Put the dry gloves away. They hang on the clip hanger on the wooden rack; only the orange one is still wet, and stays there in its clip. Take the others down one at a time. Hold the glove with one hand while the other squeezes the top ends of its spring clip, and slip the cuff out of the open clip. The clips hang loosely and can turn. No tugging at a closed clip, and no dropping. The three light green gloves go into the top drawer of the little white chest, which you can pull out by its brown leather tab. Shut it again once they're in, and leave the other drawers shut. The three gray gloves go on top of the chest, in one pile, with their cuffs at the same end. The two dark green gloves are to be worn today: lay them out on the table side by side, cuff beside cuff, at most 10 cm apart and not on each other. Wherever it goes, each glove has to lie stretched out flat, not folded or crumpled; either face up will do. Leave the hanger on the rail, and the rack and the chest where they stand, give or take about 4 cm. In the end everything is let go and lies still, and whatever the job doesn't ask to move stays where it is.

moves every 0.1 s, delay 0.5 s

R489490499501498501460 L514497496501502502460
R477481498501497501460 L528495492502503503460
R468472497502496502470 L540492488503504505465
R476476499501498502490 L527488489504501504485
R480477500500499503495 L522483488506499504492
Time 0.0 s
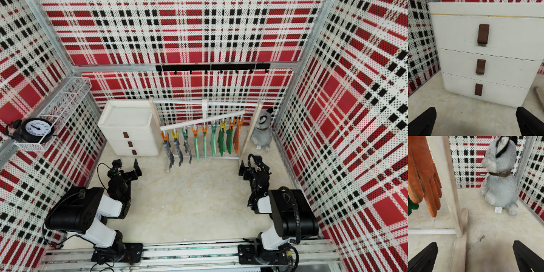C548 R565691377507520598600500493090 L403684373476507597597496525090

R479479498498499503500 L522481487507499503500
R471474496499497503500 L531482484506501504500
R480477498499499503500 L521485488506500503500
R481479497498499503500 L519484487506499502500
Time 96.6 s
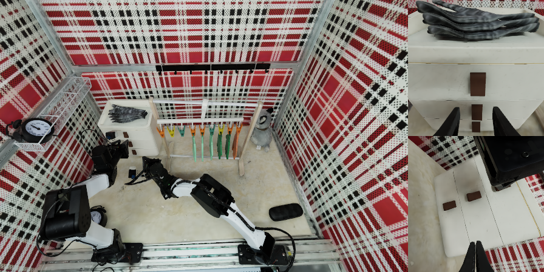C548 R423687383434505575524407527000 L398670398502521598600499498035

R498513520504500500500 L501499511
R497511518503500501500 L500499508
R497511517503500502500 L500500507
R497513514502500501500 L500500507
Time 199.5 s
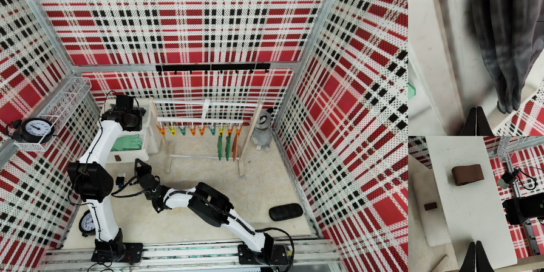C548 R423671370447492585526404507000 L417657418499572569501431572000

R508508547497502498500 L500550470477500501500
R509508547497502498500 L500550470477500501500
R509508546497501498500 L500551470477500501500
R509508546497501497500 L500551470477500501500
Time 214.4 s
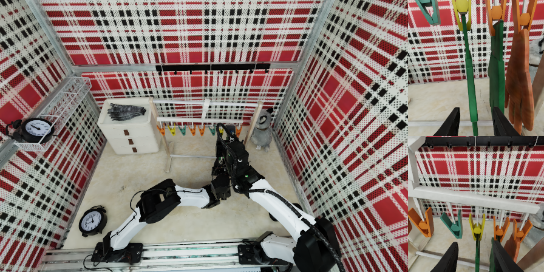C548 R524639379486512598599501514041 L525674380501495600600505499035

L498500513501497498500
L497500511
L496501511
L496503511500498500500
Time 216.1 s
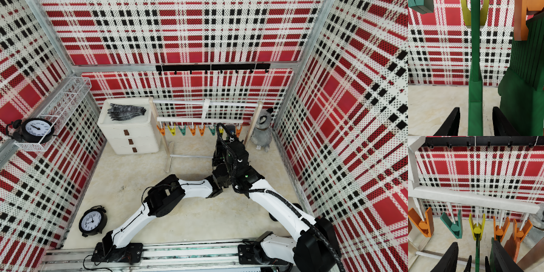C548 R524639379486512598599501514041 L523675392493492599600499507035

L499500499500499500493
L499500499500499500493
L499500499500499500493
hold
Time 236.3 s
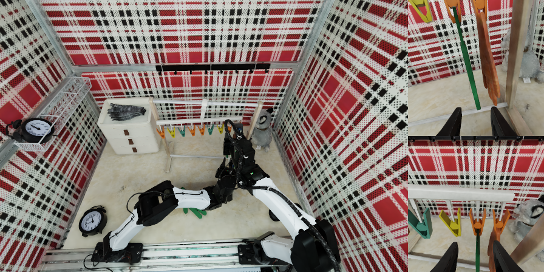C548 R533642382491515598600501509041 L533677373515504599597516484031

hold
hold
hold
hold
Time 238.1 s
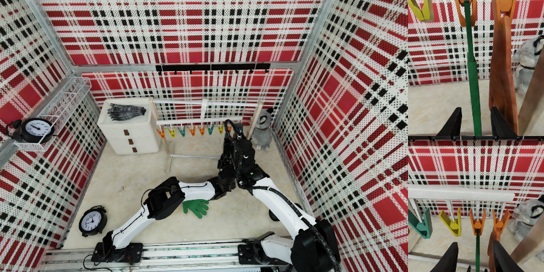C548 R533642382491515598600501509041 L533675388506497600600505494031

L499505510500499500500
L499503509500499499500
L500503507
L500505504
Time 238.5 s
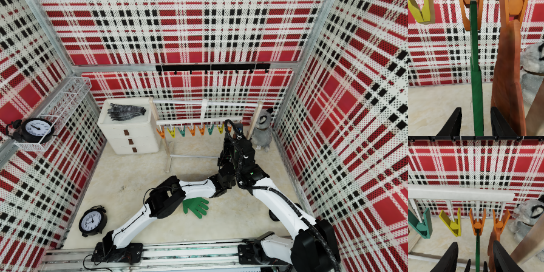C548 R533642382491515598600501509041 L533675391503496600600503497031

L501506502
L501507501
L501507501
L500507501
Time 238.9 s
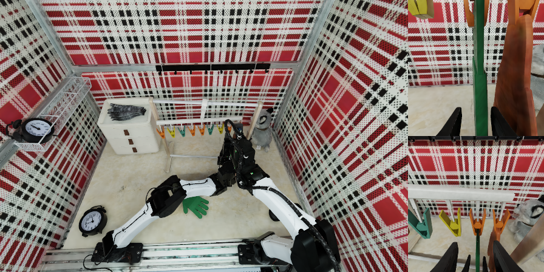C548 R533642382491515598600501509041 L532675394502495600600501498031

L500507501
L500505501
L500504501499500502468
L500503501500500502468
L500502500500500501488
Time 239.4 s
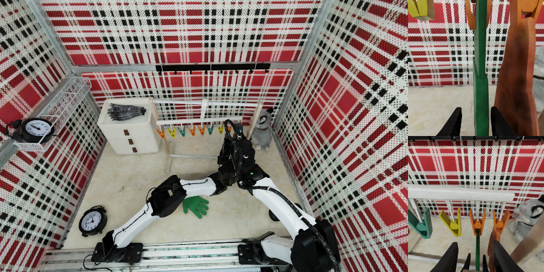C548 R533642382491515598600501509041 L532675394502495600600501498031

L500501500500500501493
L500500500500500500493
L500499500500500500493
hold
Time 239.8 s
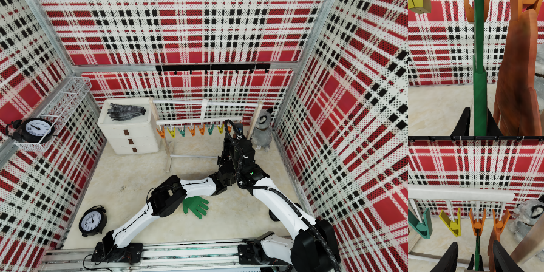C548 R533642382491515598600501509041 L532676394502496600600502498008

hold
hold
hold
R499501508499501500500
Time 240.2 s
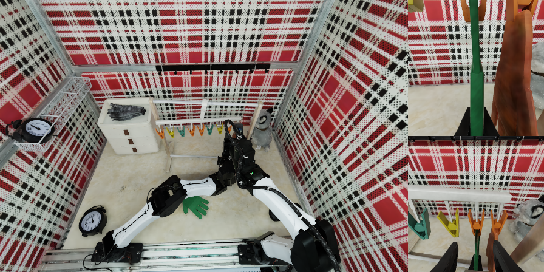C548 R533642382491515598600501509041 L532677394502496600600502498008

R499502516498502500500
R499502522
R501500523499503500500
R501497521499502500500
R500495520
R500494514
R499497511500501500500
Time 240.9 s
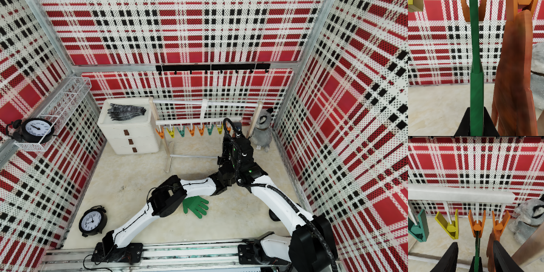C548 R533643386492517598600500508041 L532677394502496600600502498008

R497497510
R497496511
R499497508
R500498508
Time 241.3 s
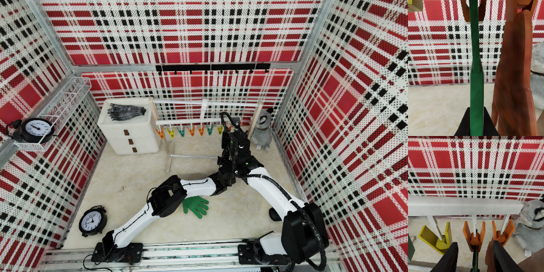C548 R533644393495519598600500505041 L532677394502496600600502498008

R500497508
R498497510500501500500
R498496509
R498497506
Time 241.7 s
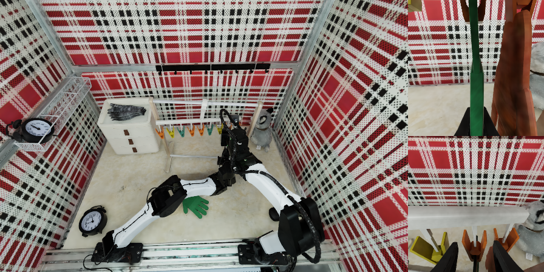C548 R533644395496519598600500505041 L532677394502496600600502498008

R499498502
hold
hold
R500498501500500500466
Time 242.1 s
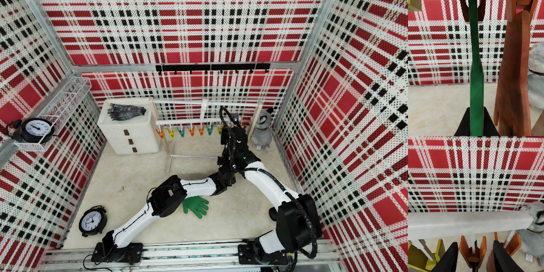C548 R533644398496519598600499504041 L532677394502496600600502498008

R500499501500500500466
R500499501500500500482
R498498501501499501488
R498498500501499501488
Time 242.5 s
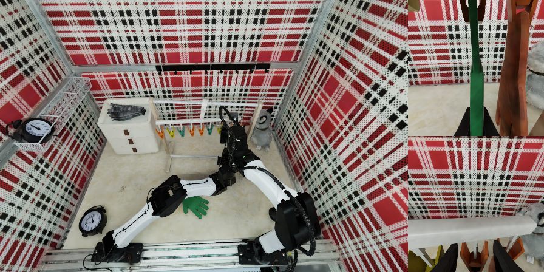C548 R533644398496519598600499504041 L532677394502496600600502498008

R498499500501499500489
R498498500
hold
hold
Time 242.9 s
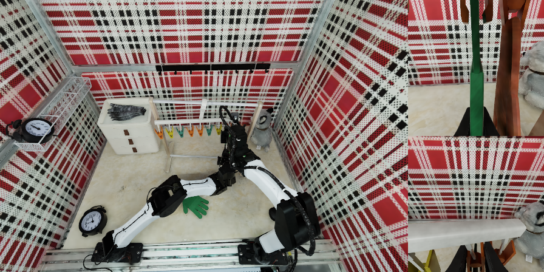C548 R533644399497520598600499503019 L532677394502496600600503498008

hold
hold
hold
L500506500500500501493
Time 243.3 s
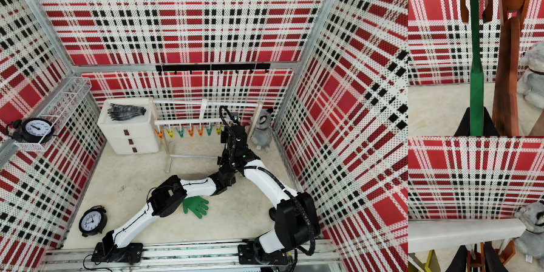C548 R533644399497520598600499503019 L532677394502496600600503498008

L500514500499500502493
L500519493498501505493
L500524485496503507493
L500524473495505510493
L501514464495506510493
L504494454495508509493
L506478449496509508493
L504479462497507506493
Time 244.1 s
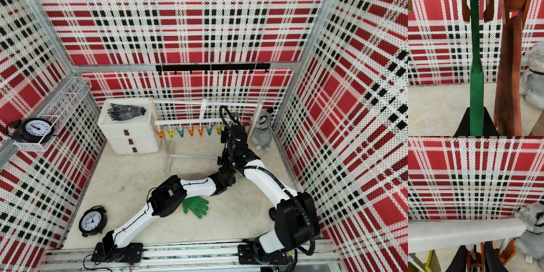C548 R533643399498519598600500502019 L532680394502497600600505498008

L500488464496507509493
L497500462494507514493
L494505466494506515493
R500500500500500500523 L494500470492505504493
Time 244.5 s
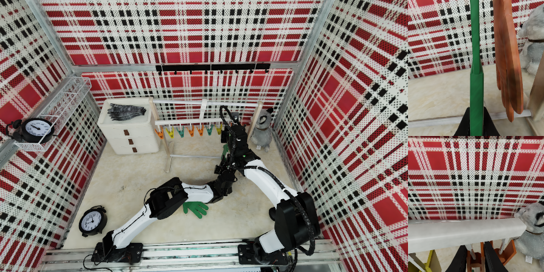C548 R534643399498519598600500502019 L531688383508505600598518491008

R500500500500500500523 L494496472489505494493
R501501500499501500516 L489494477486504486493
R503505499 L488492480484503480493
R503505499 L489493483483502478493
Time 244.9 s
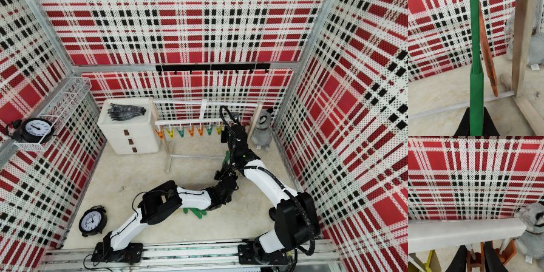C548 R534643399498519598600499503019 L531688373513512598595528484008

R503505499 L489496484482501477493
R503505489498501500500 L489499486482500478493
R503504480499500500500 L488500487481499478493
R503502471500499501500 L488499488481498478493
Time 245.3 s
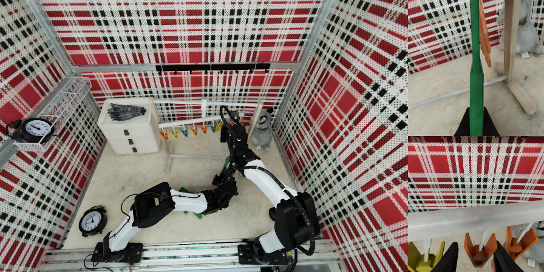C548 R532642399496517598600500504041 L529687366519521596596518477008

R503499465501498501500 L487498491481497478493
R502497465502497501500 L486497493480496478493
R502500465501497501500 L486497494480496479493
R502503465501497501500 L486498494480495479493
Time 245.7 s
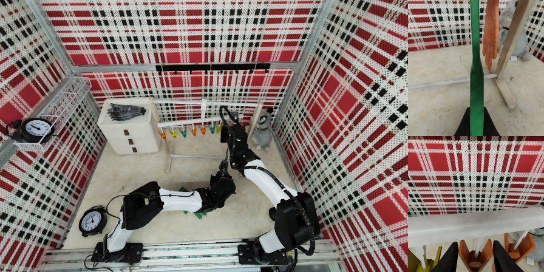C548 R533644398496519598600499504041 L528685363526531591597492475008

R502504463501496501500 L487498493480495480493
R506502463503497502500 L488498493480494480493
R510500463504498502500 L488497493479494480493
R515497466505500503500 L489496494479493480493
